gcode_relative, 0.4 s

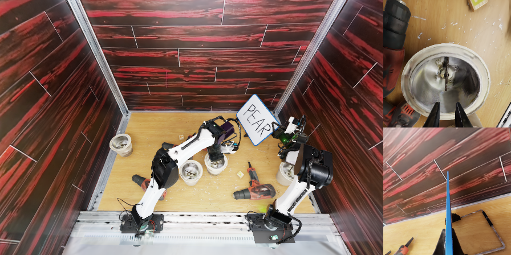R 471 -414 182, 97 25 0, 22 -85 -48, 5. L 272 -55 142, 2 -11 -99, -99 -17 0, 17. Camera -134 62 897, 63 0 -78, 0 -100 -1

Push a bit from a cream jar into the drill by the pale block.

T1 G91 G1 X0.1 Y0.2 Z3.1 A-0.1 B-0.4 C0.1 S34.4
T2 G91 G1 X0.0 Y0.0 Z0.0 A0.0 B0.0 C0.0 S16.4
